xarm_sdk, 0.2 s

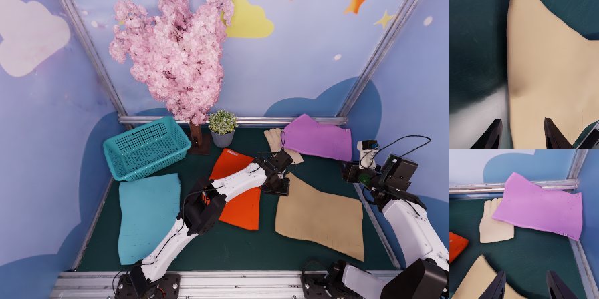R 359 -398 213, 87 4 -50, 2 -100 -5, 46. L 317 -183 57, 3 -50 -86, -35 -81 46, 47. Camera -53 66 793, 63 -1 -77, 0 -100 1
right.set_servo_cartesian([359.3, -397.9, 212.9, -174.3, -59.9, -4.0])
right.set_gripper_position(427)
left.set_servo_cartesian([317.5, -182.8, 56.8, 151.8, -11.8, -17.0])
left.set_gripper_position(439)

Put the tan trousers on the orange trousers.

right.set_servo_cartesian([359.5, -398.1, 212.8, -174.4, -59.9, -4.0])
right.set_gripper_position(419)
left.set_servo_cartesian([316.2, -186.9, 37.7, 151.9, -11.9, -17.0])
left.set_gripper_position(438)
